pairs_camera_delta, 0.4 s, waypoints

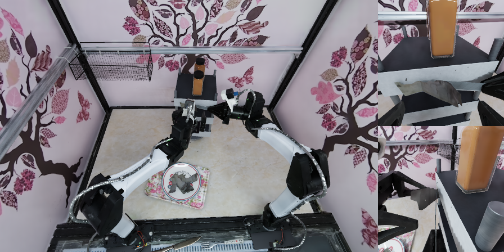R 97 -75 766, -97 -15 19, 24 -74 63, 2. L 13 -59 753, 23 -67 70, 97 20 -13, 93. Camera 870, 2 -63 -78

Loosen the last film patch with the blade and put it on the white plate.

R: position x=-3 y=+10 z=-5 rotation rx=+0.2 ry=-0.2 rz=-0.4 grip=-2 | L: position x=+0 y=+0 z=+0 grip=+1
